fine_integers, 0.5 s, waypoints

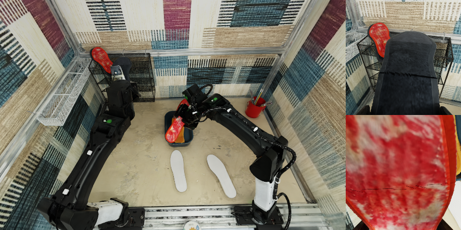R 365 30 251, 32 46 -83, -35 -75 -56, 63. L 407 264 444, 95 28 -16, 27 -96 -3, 63. Camera -94 58 866, 63 1 -78, -2 -100 -2
36455,2972,25141,-24974,5975,-2870,6312,40674,26376,44355,-22362,-2890,-18903,6331

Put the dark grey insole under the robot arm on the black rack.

36453,2973,25143,-24967,5995,-2864,2231,51109,22963,43285,-19207,-5798,-19076,2258
